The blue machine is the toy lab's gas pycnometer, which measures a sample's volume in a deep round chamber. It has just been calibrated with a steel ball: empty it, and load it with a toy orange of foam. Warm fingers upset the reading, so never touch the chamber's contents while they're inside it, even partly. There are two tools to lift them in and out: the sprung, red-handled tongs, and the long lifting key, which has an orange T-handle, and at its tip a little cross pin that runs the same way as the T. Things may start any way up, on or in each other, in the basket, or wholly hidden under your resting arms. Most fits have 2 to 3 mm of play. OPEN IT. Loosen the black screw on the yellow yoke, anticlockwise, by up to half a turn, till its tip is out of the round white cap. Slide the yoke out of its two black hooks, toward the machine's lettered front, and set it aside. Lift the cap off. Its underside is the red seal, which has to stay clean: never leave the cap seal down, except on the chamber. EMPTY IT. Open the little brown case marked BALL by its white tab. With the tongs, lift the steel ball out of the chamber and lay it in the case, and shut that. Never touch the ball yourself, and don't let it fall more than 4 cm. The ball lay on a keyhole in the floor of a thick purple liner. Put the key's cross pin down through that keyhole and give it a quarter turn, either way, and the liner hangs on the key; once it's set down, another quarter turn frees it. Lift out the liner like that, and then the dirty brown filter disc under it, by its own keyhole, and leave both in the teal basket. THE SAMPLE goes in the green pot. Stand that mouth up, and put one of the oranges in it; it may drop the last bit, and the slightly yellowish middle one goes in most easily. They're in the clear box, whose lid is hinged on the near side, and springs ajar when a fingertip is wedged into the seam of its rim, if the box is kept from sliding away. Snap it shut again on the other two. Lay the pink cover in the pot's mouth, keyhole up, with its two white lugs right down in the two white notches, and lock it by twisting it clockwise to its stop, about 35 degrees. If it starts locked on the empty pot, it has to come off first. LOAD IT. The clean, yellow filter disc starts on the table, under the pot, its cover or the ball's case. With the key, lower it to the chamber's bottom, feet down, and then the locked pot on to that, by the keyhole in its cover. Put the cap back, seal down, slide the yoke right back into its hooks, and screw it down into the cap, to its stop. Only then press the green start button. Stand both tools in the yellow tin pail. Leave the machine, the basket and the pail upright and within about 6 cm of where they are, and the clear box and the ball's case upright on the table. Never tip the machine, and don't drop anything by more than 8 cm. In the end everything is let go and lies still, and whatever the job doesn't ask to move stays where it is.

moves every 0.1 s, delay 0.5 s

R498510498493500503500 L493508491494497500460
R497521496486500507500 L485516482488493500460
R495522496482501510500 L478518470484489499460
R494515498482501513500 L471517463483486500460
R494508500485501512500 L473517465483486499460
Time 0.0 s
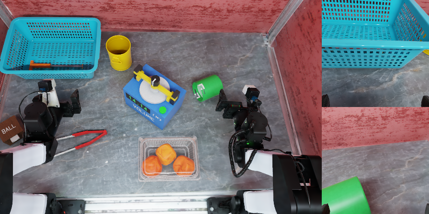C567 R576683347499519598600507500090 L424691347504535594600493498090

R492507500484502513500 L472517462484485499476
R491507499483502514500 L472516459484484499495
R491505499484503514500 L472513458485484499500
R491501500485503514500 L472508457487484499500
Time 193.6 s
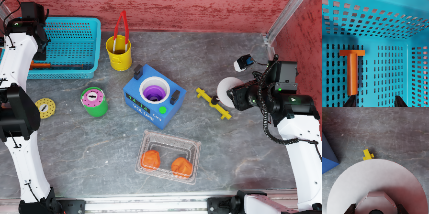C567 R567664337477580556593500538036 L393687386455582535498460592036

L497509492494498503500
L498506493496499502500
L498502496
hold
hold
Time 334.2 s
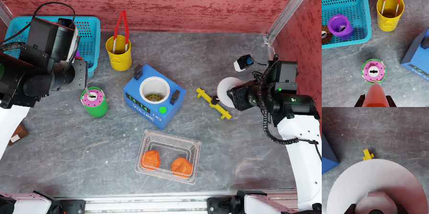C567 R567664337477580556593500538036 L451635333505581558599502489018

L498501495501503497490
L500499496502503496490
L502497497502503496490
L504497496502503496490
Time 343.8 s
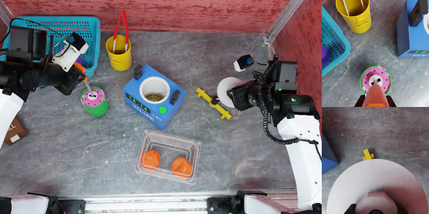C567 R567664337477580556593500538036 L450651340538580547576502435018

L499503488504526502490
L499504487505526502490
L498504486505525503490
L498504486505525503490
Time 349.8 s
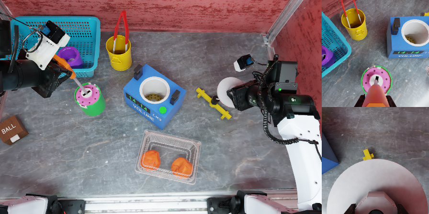C567 R567664337477580556593500538036 L448627328539574554581500442018

L526477513509483493490
L531483515508484493490
L534485517507485493490
L536485518508486493490
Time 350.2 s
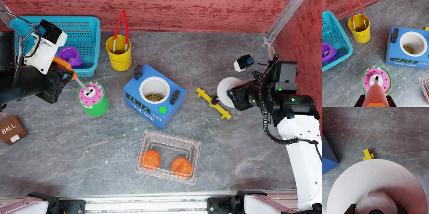C567 R567664337477580556593500538036 L455618322535568564588499453018

L538483519508487493490
L535483522509488493490
L533483526509489493490
L529485530508489494490
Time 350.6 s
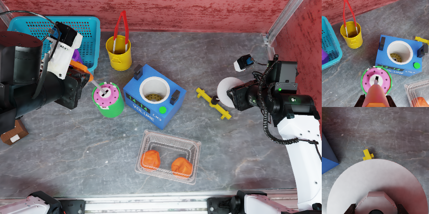C567 R567664337477580556593500538036 L466617319536567565589495455018

L529486532508489495490
L529486533508490495490
L527488531508490495490
L520488527509491496490
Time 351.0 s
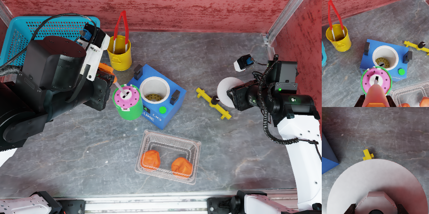C567 R567664337477580556593500538036 L480616320538566565590491456018

L517488525509491496490
L514488524509491496490
L514487524509491496490
L513488523509491496490
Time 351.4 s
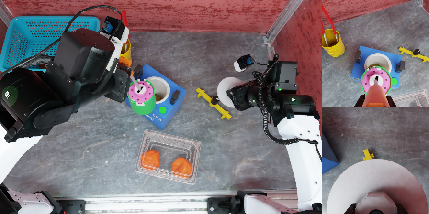C567 R567664337477580556593500538036 L488616324538566565590490458018

L511490522508492496490
L510492521508492496490
L510492521508492496490
L509494521508492497490
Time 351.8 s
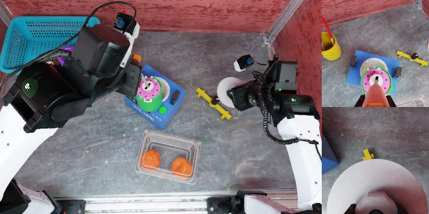C567 R567664337477580556593500538036 L492617327538565566590489458018

L509496521508492497490
L508496520508492498490
L507496519507492498490
L506496517507492498490
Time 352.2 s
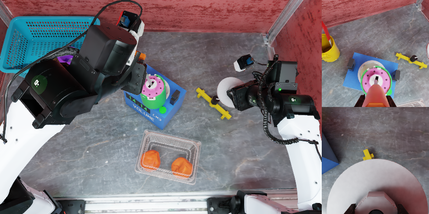C567 R567664337477580556593500538036 L494617328538564566590489459018

L505496517507492498490
L505496517507492498490
L505496517507492499490
L504495516506493499490
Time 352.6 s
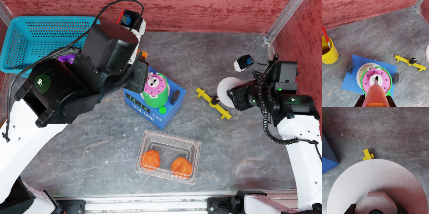C567 R567664337477580556593500538036 L495617329539564567590488459018

L502495514505494499490
L499494509505495499490
L497492505504497499490
L497493501503499499490
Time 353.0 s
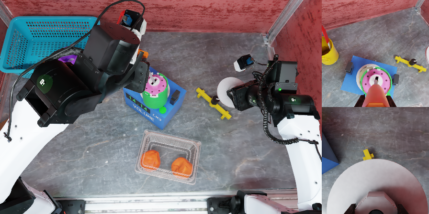C567 R567664337477580556593500538036 L496617330538563568591488460018

L497496499
L498498497
L498499497
L498498497
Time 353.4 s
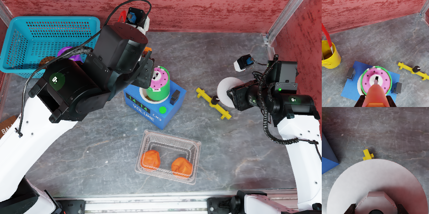C567 R567664337477580556593500538036 L497617334534559573593490465018

L498497497
L498496497
L498497497
L499499498
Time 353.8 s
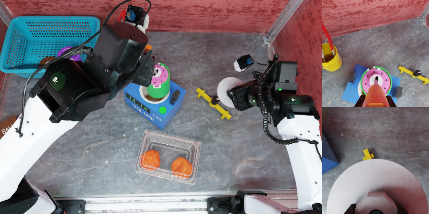C567 R567664337477580556593500538036 L497617334534559573593490465018

hold
L501503500
L501503500
L501503500
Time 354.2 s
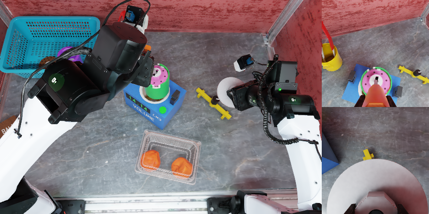C567 R567664337477580556593500538036 L496616334535558573593489465018

L501503500
L501503500
L501503500
L501503501
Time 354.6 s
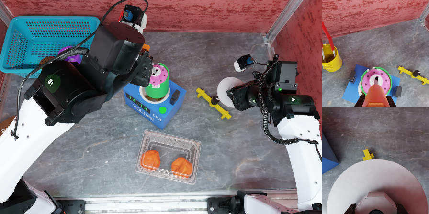C567 R567664337477580556593500538036 L496615333535558574593489464018

L500503501
L500503501
L500502501
L500502501
L500502501
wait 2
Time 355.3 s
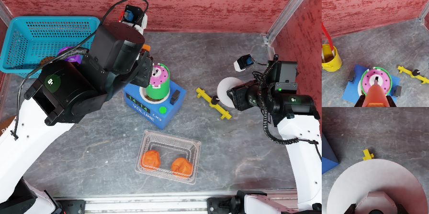C567 R567664337477580556593500538036 L496616333535558573593489464018

hold
hold
hold
hold
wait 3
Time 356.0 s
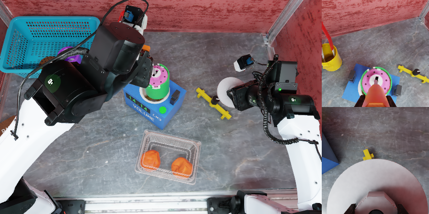C567 R567664337477580556593500538036 L496616333535559573593489464018

hold
hold
hold
hold
hold
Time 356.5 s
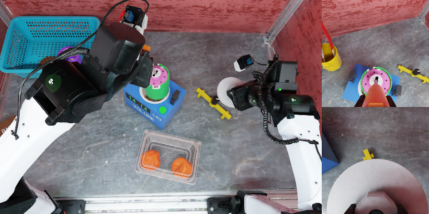C567 R567664337477580556593500538036 L496616333535559573593489464018

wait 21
L499500501
L497500503
L495502503
L494504503
L495506503499500501490
L496505501
L498501500500500500490
L499504500
L500505501499501501490
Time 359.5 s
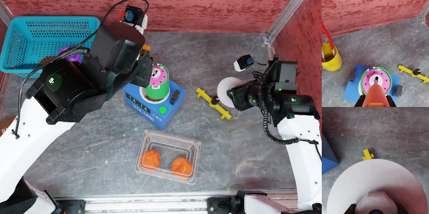C567 R567664337477580556593500538036 L495618334534560572593490465018

L501508501498501501490
L501508502498500501490
L501512503497500502490
L503516503496499503490
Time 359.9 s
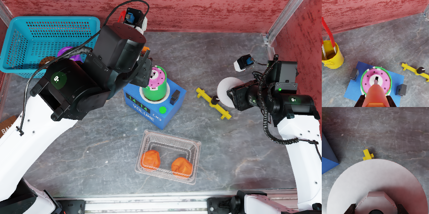C567 R567664337477580556593500538036 L495620335533561572593491465018

L505520503494498504490
L505524503492495504490
L504523504491493504490
L503519505492490502490
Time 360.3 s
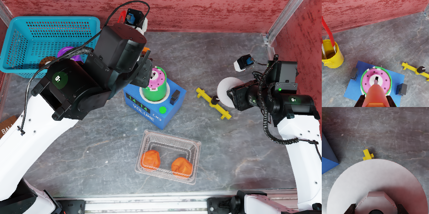C567 R567664337477580556593500538036 L495621335533562571593491465018

L503516505494488501490
L502517503495486500490
L501519501496484499490
L499521500497482499490
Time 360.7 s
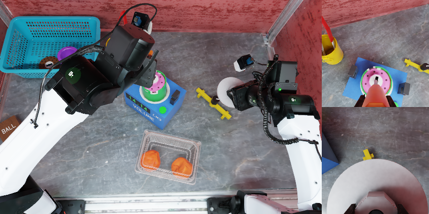C567 R567664337477580556593500538036 L498628337529568568594493467018

L498523499497481499490
L498528498497481500490
L498530499496483501490
L498526499497486501490
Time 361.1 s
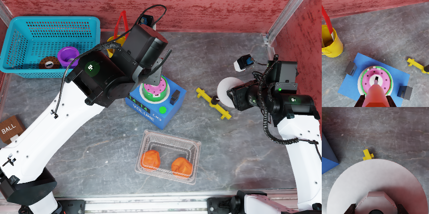C567 R567664337477580556593500538036 L500633339521571567597491479018

L498522500498489502490
L498518499498492502490
L498516500498493502490
L498517501498495503490
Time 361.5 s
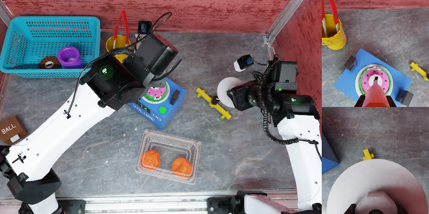C567 R567664337477580556593500538036 L501639339513573568599489494018

L498518501498496504490
L498517502498497504490
L498515502498497504490
L497514502498497504490
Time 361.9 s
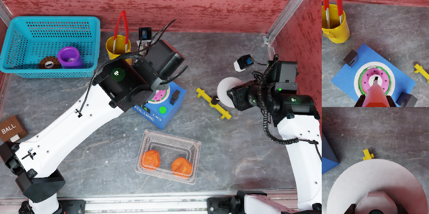C567 R567664337477580556593500538036 L501642339509573567599488499018

L497512501498497503490
L496509500499497503490
L495508500499497503490
L495508500499497503490
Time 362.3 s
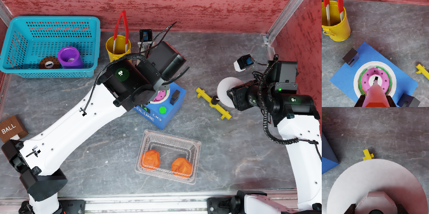C567 R567664337477580556593500538036 L501645340508574566599489501018

L496508500499497503490
L495508500499497503490
L496508500499497503490
L496508499499498503490
L497508499499499503490
L497507499499500503490
L498505499
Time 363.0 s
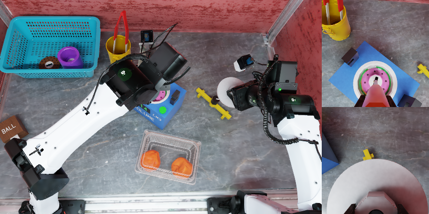C567 R567664337477580556593500538036 L501646340506575566599490502018

L498505499
L498505499
L498505499
L498505499
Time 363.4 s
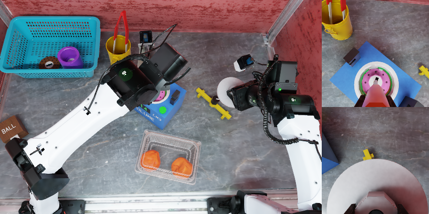C567 R567664337477580556593500538036 L501646340505574567599490503018

L499505498
L499505498
L500505498
L500505498
L499505499
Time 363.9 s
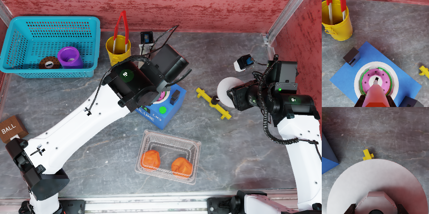C567 R567664337477580556593500538036 L501646340505574567600491503018

L500505499
L500504498
L500504498
L500504499
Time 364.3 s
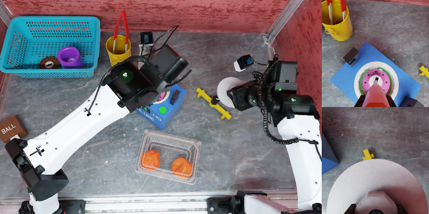C567 R567664337477580556593500538036 L501646340505574567600491503018

L500504499
L500504499
L500503499
L500503499
L500503499
L500503499
L500503499
L500503499
L499503500
L499503500
L500503499
L500503499
L501502500499503501490
L503502501499506502490
L505501501500512503490
L506501501500517503490
L506502500500521503490
L507502500500524504490
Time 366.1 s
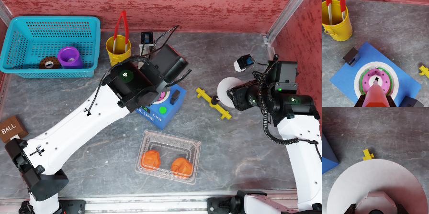C567 R567664337477580556593500538036 L501646340505574567600491502018

L506502499500525504490
L505503498500525505490
L505503498500525504490
L505503498500526505490
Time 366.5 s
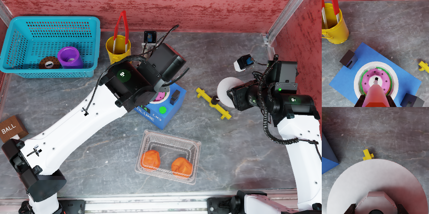C567 R567664337477580556593500538036 L502646340512574566599494489018

L505503497500526505490
L505504497500526505490
L505504496500526504490
L505504496500526504490
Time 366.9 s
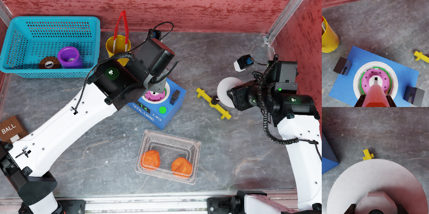C567 R567664337477580556593500538036 L502646341524575562594496467018

L505504496500525504490
L505504496500525504490
L505503496501525504490
L505503496501525503490
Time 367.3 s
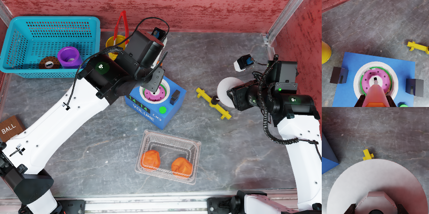C567 R567664337477580556593500538036 L503646342537576553582499443018

L504503495503525503490
L503502494504525502490
L502503493505525501490
L501503492506525501490
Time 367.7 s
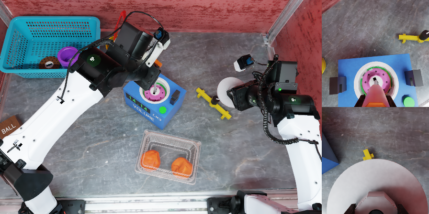C567 R567664337477580556593500538036 L503646342546577545569500428018

L500503492507525501490
L499503491507525501490
L498504491507524501490
L498504491507524501490
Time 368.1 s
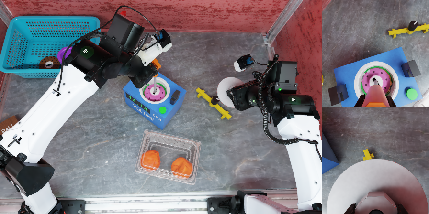C567 R567664337477580556593500538036 L502646342555576534551502414018

L497505490507524502490
L496506490507524502490
L496506490507523503490
L495507490507523504490
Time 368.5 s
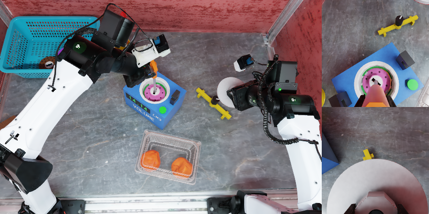C567 R567664337477580556593500538036 L501646341563574524529507405018

L495507490507522505490
L494507491507521505490
L495507493506518504490
L496506495505515504490
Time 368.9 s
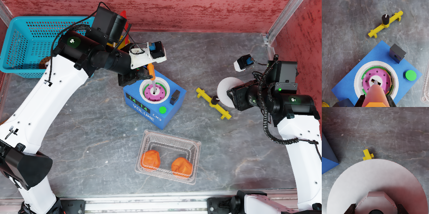C567 R567664337477580556593500538036 L500647339568572514507513401018

L498505497504510504490
L499505499504506504490
L498504500503503504490
L498504501503501505490
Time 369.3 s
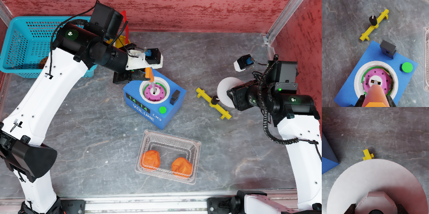C567 R567664337477580556593500538036 L499647338570571504486519403018

L498504502502500505490
L499504502502499505490
L498504502502498505490
L498504501502498504490
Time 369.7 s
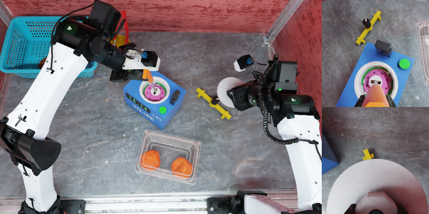C567 R567664337477580556593500538036 L498647338571570499477521405018

L498504502502498504490
L498504502502498504490
L498504502502498504490
L498504502502498504490
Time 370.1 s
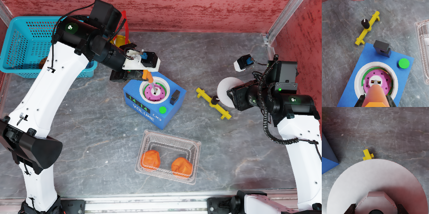C567 R567664337477580556593500538036 L498647338571570498476522405018

L498504502502498504490
L498504502502498504490
L498504502502498504490
L499504500502500504490
L501504498503502504490
L502503496503504504490
L503503495504506504490
L503503496503505503490
L503503496503505502490
L503503497502504502490
L503503497502503502490
L503502497
